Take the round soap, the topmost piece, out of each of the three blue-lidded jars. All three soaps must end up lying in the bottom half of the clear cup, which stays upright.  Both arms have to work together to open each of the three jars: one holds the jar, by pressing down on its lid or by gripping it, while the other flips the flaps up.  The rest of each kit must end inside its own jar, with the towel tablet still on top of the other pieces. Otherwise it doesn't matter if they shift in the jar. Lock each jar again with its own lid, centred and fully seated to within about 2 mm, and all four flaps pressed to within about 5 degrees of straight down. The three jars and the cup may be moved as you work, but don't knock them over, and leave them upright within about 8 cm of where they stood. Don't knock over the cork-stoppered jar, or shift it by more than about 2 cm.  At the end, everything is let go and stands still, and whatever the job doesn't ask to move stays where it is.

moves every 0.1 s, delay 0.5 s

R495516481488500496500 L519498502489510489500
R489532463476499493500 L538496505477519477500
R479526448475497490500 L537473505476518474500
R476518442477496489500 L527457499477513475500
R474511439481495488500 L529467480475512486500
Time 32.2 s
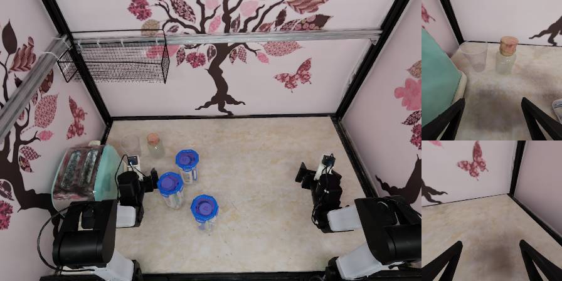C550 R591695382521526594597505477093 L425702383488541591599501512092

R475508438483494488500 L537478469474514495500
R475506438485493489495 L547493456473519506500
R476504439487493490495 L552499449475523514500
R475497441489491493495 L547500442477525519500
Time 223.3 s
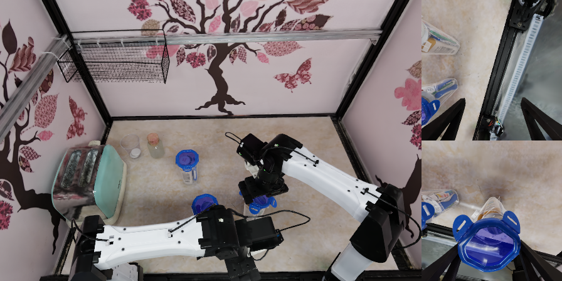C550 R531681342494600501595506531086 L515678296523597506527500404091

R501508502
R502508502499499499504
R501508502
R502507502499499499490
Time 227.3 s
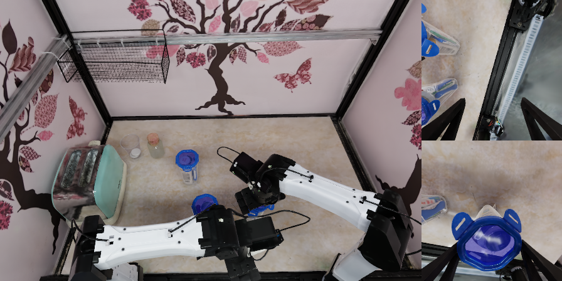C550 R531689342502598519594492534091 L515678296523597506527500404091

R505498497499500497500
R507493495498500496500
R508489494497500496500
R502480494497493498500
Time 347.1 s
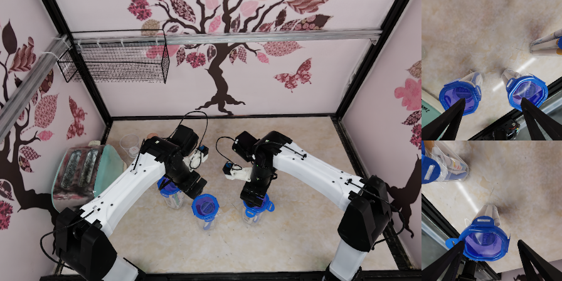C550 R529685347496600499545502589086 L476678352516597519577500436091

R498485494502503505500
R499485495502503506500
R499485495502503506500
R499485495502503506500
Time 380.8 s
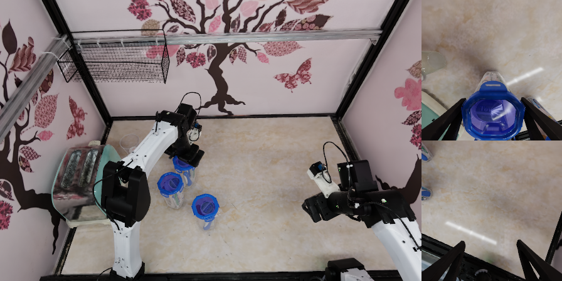C550 R573677337480587545591500540083 L471690385505599516588504452088

L504495503502500497490
L502498502
L501498502
L500498501
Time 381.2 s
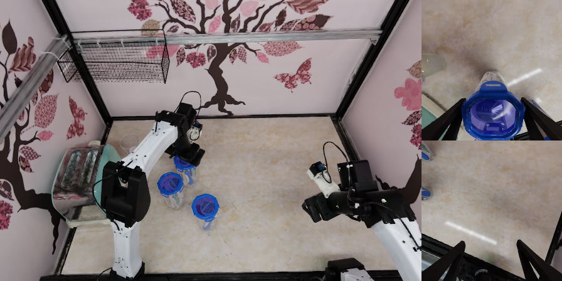C550 R573677337480587545591500540083 L472689386508598518588502452088

L499499501
hold
hold
hold
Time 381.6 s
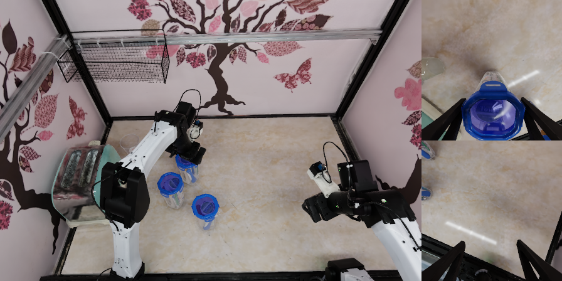C550 R573677337480587545591500540083 L473688387511597519588500452088

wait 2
L501501501
L501502502
L501504502
L501506502
L500508500
L499511498
L499511497498500501514
L499510496
L499507497
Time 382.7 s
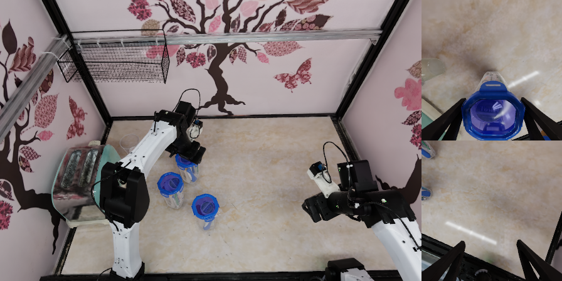C550 R573677337480587545591500540083 L473687387511597520588500452088

L499508496
L498511496496500502500
L498513495496500502500
L497513494495500502500
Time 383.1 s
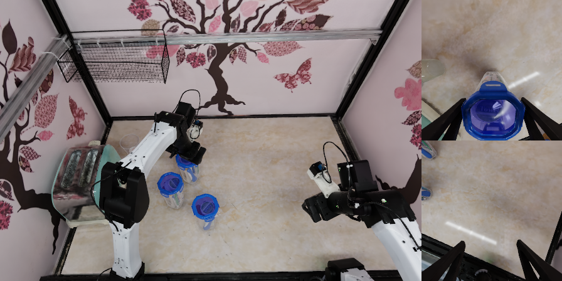C550 R573677337480587545591500540083 L474688388512597521588500452090

L497514492494500503500
L496510489493500503500
L495507486492500503500
L494499485491500504500
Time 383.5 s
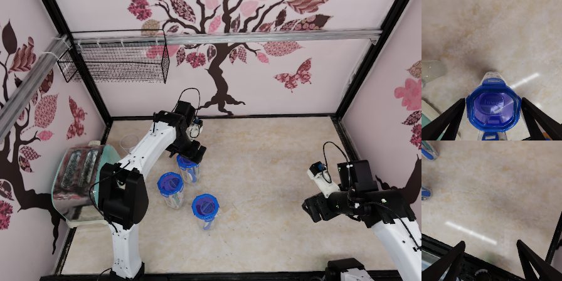C550 R573677337480587545591500540083 L474687388513596523588500452091

L495491486492500504500
L498476502499497502500
L500470516505494501500
L491472507508488501500
L482479492508484502500
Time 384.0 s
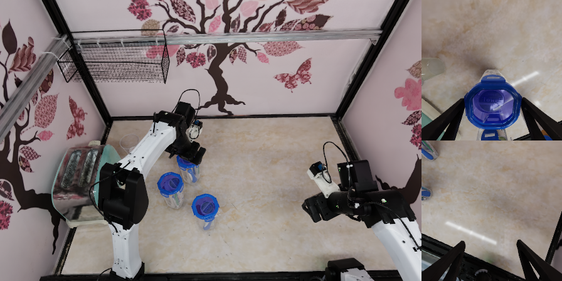C550 R573677337480587545591500540083 L473687386511597520588500452091

L469484470509479503500
L464475461514476501500
L461472456519475499500
L461474457521474498500
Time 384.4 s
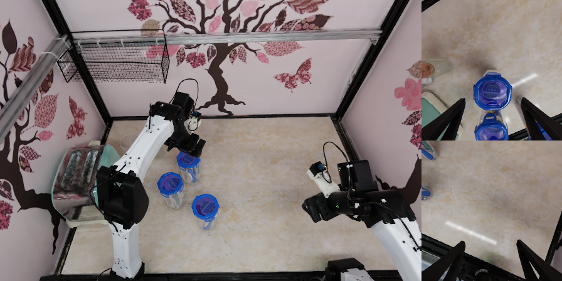C550 R573677337480587545591500540083 L474675388513596526589500455091

L462482457520475497500
L463487459519477496500
L468492463517481496500
L473494467515486497500
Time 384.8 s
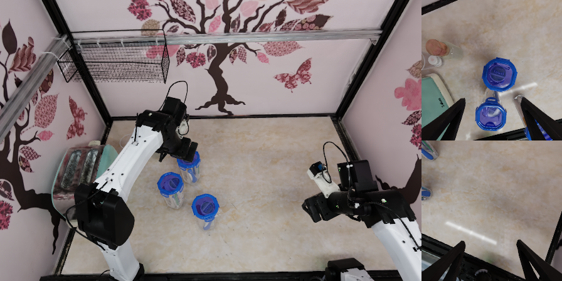C550 R573677337480587545591500540083 L465670377506593536596504472091

L484497483510491499500
L491501497505494501500
L497504506501496502500
L498507507499497502500
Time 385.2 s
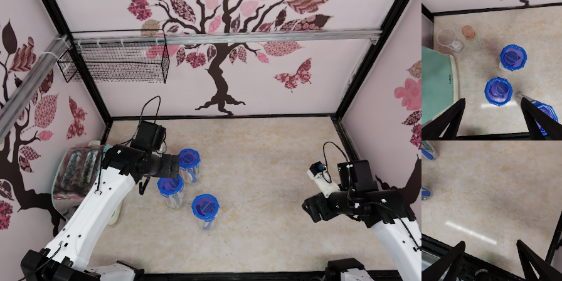C550 R573677337480587545591500540083 L453663359501584554600502495091

L498507506499498502500
L498507506
L499506504
L499503503
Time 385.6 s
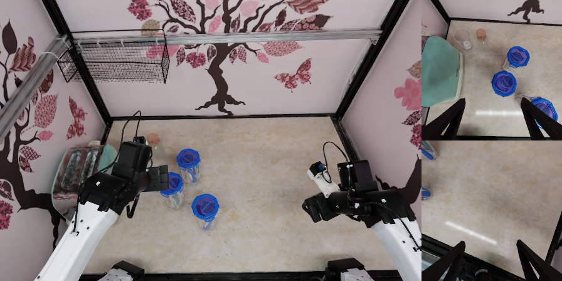C550 R573677337480587545591500540083 L448660351499577564600498504091

hold
hold
hold
hold
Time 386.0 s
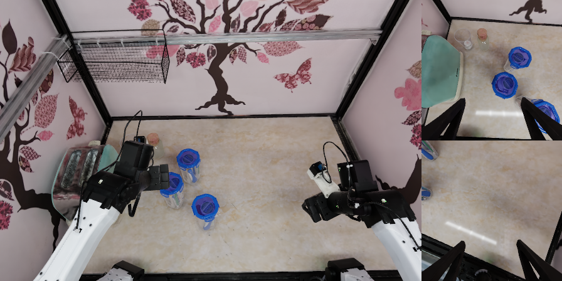C550 R573677337480587545591500540083 L447661353497578563600499506091

hold
hold
hold
hold
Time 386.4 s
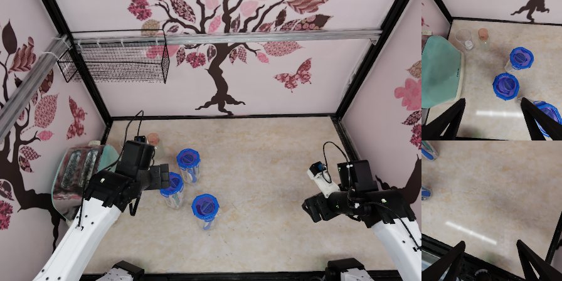C550 R573677337480587545591500540083 L447661353496577563600500506091

hold
hold
hold
hold
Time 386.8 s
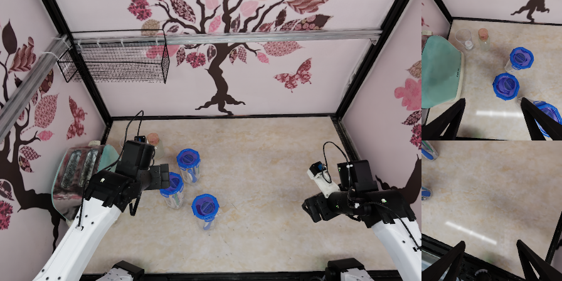C550 R573677337480587545591500540083 L447661353496577563600500506091

hold
hold
hold
hold
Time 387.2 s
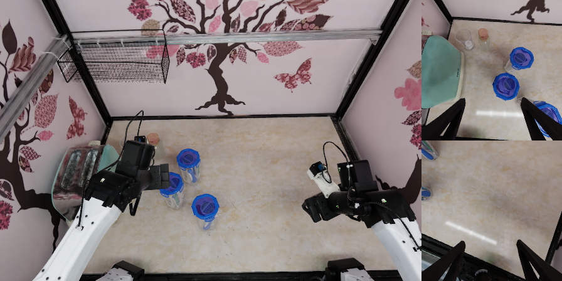C550 R573677337480587545591500540083 L447661353496577563600500506091

done
